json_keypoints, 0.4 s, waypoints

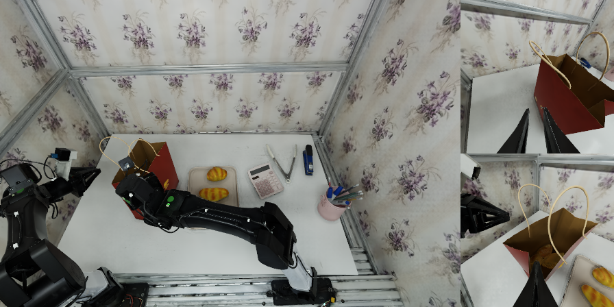R 268 218 277, 74 55 -38, 60 -80 2, 0. L 322 374 264, 79 -52 -32, -51 -85 12, 18. Camera -136 -67 862, 66 -1 -75, -2 -100 0
{"right": {"points": [178.9, 152.5, 322.7, 262.3, 226.2, 276.7, 274.3, 210.2, 277.1]}, "left": {"points": [227.4, 435.8, 302.4, 312.8, 357.5, 265.8, 332.2, 390.1, 261.3]}}

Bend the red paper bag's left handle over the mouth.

{"right": {"points": [181.8, 151.7, 318.2, 264.5, 225.8, 271.6, 276.8, 209.4, 271.9]}, "left": {"points": [229.5, 441.9, 309.9, 310.0, 353.3, 289.2, 333.8, 383.3, 288.9]}}
